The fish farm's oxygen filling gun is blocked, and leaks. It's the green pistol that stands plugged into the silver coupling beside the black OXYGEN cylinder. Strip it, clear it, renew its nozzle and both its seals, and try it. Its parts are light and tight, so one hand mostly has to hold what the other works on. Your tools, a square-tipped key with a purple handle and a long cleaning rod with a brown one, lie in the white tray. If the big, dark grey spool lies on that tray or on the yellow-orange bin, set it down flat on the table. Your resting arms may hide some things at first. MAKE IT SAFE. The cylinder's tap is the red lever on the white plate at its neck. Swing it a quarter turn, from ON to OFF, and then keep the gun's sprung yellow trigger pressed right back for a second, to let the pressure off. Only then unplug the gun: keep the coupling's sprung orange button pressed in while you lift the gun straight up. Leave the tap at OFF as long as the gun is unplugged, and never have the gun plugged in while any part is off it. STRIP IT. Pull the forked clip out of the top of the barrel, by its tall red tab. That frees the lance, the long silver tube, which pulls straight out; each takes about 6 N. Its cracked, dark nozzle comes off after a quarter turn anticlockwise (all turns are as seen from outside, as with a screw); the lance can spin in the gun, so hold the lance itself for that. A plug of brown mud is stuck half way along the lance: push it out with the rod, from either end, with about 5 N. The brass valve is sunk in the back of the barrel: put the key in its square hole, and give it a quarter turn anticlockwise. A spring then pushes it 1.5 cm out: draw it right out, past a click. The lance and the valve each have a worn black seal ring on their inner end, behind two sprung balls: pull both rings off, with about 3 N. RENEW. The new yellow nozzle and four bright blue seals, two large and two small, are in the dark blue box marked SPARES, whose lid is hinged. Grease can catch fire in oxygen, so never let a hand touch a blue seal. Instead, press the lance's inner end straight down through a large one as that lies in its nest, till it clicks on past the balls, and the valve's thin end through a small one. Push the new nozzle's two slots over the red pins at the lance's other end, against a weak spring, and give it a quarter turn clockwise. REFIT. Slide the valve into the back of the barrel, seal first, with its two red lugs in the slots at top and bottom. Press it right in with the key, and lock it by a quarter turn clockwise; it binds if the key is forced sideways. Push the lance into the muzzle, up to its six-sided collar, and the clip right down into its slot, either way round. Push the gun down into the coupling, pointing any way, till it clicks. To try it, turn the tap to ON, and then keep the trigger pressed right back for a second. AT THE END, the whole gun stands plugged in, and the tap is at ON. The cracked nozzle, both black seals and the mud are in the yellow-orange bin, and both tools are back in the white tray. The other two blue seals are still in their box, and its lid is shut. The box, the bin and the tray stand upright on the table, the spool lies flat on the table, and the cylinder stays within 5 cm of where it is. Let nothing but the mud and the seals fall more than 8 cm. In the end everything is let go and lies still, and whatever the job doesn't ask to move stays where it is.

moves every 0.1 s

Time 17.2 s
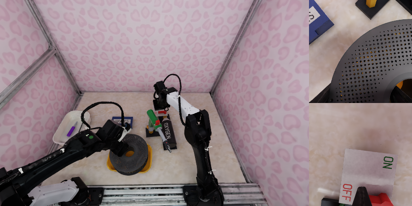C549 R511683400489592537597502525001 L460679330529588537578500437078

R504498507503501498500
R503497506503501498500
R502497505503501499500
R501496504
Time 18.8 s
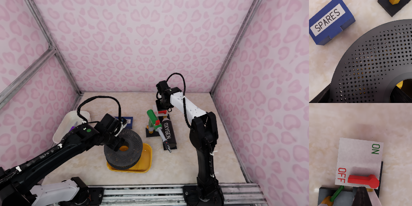C549 R518675392492591540597498523001 L450673337512590541584513447078

R531442427505505500500 L490457551496483486490
R526448422504506500500 L491461559497482483490
R515459419503508499500 L490468564498482482490
R505470416501508499500 L490472568500482482490
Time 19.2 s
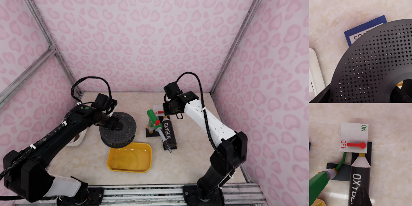C549 R524655370493587549598498519001 L437666360499590544594516470078

R494478418502509499500 L489478569501482482490
R489483420502510499500 L488481569502482482490
R477490427504509500500 L485487567503482481490
R469495434504508501500 L483491567504482481490
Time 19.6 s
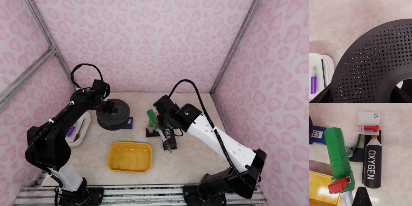C549 R513646345490584554598500519001 L423666383488589544598517493078

R468509452504506503500 L480497565504482481490
R471518469504505504500 L478501565505482481490
R486532486503504503500 L475506562507482481490
R495539496502502502500 L472509560509482481490
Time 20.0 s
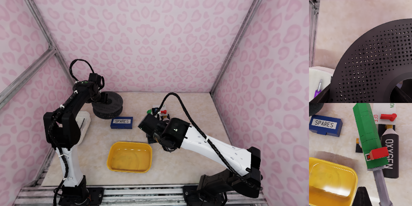C549 R504653334487583555598501520001 L406674403478588542597517515078

R504536501501501500500 L468515553511482482490
R509524502501500500500 L465517550512483482490
R513508506503500501500 L470518537511486482490
R519502507504499501500 L477516530511489482490
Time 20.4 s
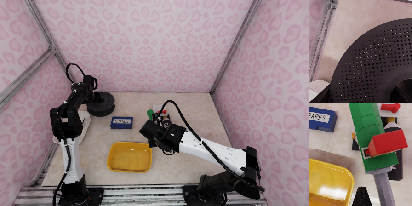C549 R506661335489583555598500520001 L387688412470588537592517535078

R524499510505497501500 L497503520510495483490
R528500511506496502500 L514491517510500483490
R529500514507496502500 L522486515509502484490
R528500516507495501500 L526487514508503483490
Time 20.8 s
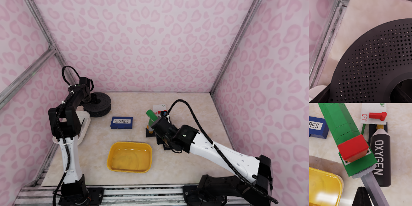C549 R515661339487579560598501519001 L381690412468588536590516540078

R525500520507495501500 L526487514508503483490
R523500523507495501500 L526488514508503483490
R520502525507496501500 L526487514508503483490
R517502525507496501500 L527487514508503483490
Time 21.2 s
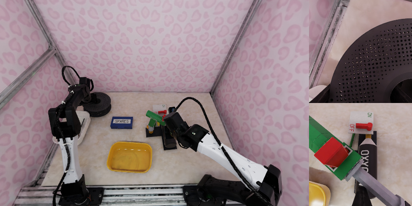C549 R525661348488575565598500518001 L381690413469588537590515541078

R512502524507496502500 L526488514508504484490
R509500523506496502500 L525491511507504485490
R506499521506496502500 L523496508504505487490
R505500520505496502500 L520496506503506489490
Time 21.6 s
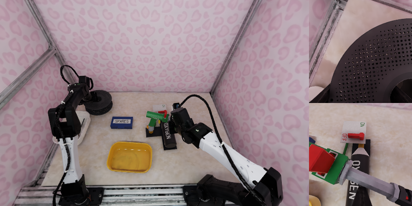C549 R530660356487571569598500518001 L384688415474588540590508542078

R505505515503498501500 L518496505503506491490
R507509509501500500500 L515498503502505493490
R504511496499500499500 L511499502501504494490
R502512485498501499500 L507499501501503496490
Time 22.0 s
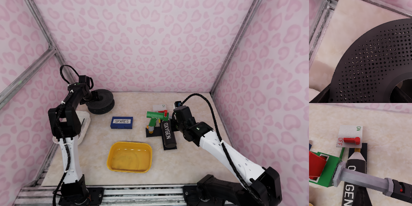C549 R532661359488570570599499517001 L387688416480588542592502539078

R499508486499499500500 L503498500
R497503488 L501498500
R499501493 L499498499
R500503494 L498498499
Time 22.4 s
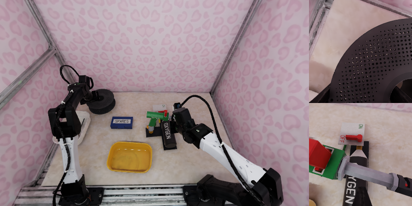C549 R531661357487570570598499519001 L388688416483589543592500538078

R502503495 L498498499
R502503495 L498498499
R502503495 L499498499
R502503495 L499498499
R502503496 L499497500
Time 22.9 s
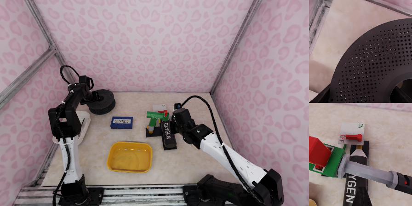C549 R531661356488570570598499518001 L388689416483589542592500538078

R501503497 L499496500
R501503499 L499495501
L499495501
L500496500
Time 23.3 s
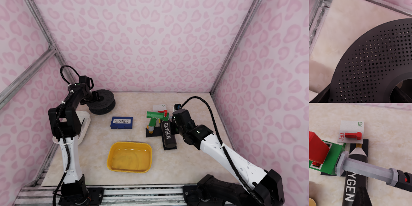C549 R531662355488570570598499518001 L388688416483589542593500538078

L500496500
L500496500
hold
hold
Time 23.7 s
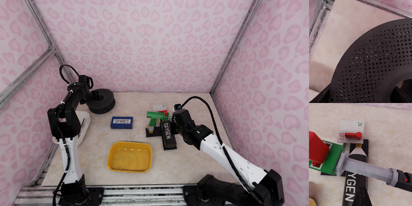C549 R531662355488570570598499518001 L388687416483588543593500538078

L500503500
L500503500
R503492497507507502540 L502509502
R506484493513516504540 L503516505500500498490
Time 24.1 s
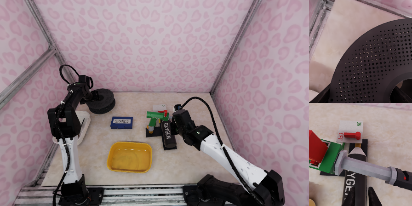C549 R532662354490569571599499515030 L388687416483588544593499538078

R493473481525522511540 L504524504
R480462473535525517540 L504531503498499498490
R464470476539524521538 L504531500496499498490
R459477486540524525519 L503526499496499498490
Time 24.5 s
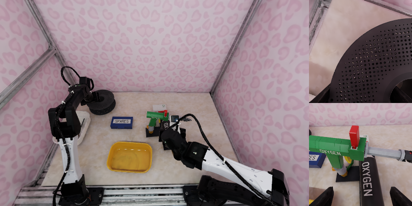C549 R520657343491545589599508506085 L388690416483588544593499538078

R465491505534522521505 L503525499496499498490
R470498517528518517500 L504525497495499498490
R480498526524516515500 L504525497495499498490
R483496529522513515500 L503524497495499498490
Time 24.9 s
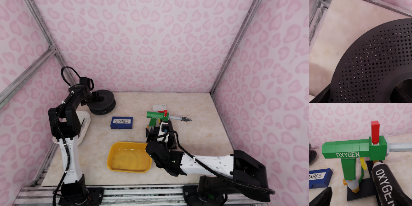C549 R509663346500522597599517497087 L388690416483588544593499538078

R486501529519511512500 L503524497495499498517
R487505530516509509500 L503524497495499498517
R489509523510506504500 L503524497495499498515
R492513517505504501500 L503525496494500499500
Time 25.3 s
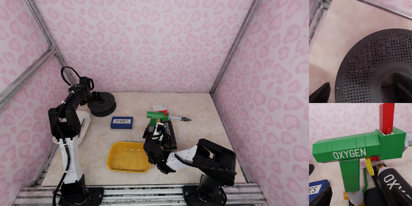C549 R506670354507512599598519491087 L388690417483588545592498538092

R494503510504502501500 L503525495494500499500
R495498506503502502500 L502521495495500499500
R496494505503501502500 L500512495496500499500
R496495504 L499504496
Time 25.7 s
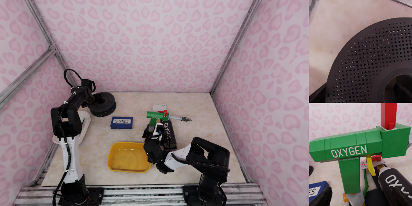C549 R505671355507510599597521491087 L389696417484590542592498538092

R496497504 L499501497
R497499504 L499501497
R497500503 L499500498
R499500502
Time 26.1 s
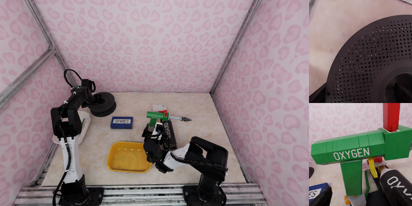C549 R504670356508509599597521491087 L389696416485590541592499538092

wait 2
L500498501
L500498502
L499498502
L499498502
L500498502
L500498501
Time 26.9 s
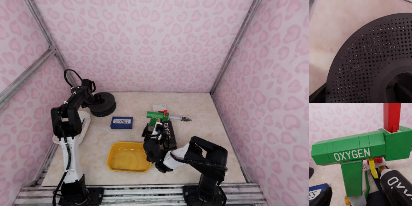C549 R504670356508509599597521490087 L390696416485590540592499538092

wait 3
R497499505500498501500 L501492495499500500500
R494498511500497501500 L502485489497500500500
R494499520500497501500 L508466493501504499500
R494501527500496501500 L513447500507508498500
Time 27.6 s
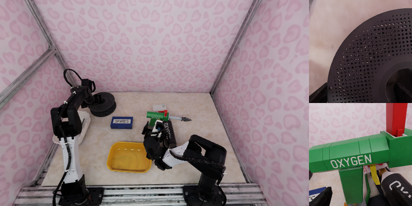C549 R505670361509509599597522489087 L390695414486591538593499538092

R497503526500496500500 L528436501516517496500
R498505522499497500500 L543428499524526495500
R495503513499497500500 L565429485530536492460
R493501508500498500500 L580434478535544490460
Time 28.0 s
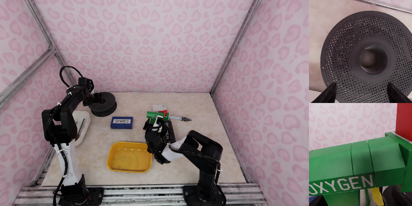C549 R506671368511509599597522487087 L402683409502586552598488515064

R490500503 L586447470536548489460
R488499501 L586455468536550488460
R490499500 L585462466537549488462
R492499498 L585466463538549488482
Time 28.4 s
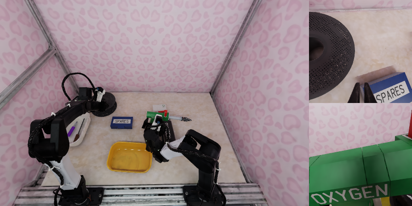C549 R504671369511508599597523487087 L427678396539569561592476468005

R494502497499497499500 L585473459538549488500
R495503497499497499500 L584478457539549487500
R495503497499497499500 L581483456539548487500
R495503497499497499500 L578487453539548486500
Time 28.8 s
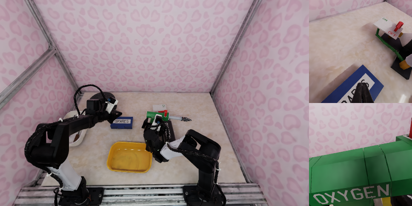C549 R504670369511508599597523488087 L452680382573546551564479426002

R495503497499497499460 L575495453537546486500
R496503497499498499460 L572509451534545486500
R498503498499499499460 L562520454526539488500
R500502499499499499460 L553520459522533489500
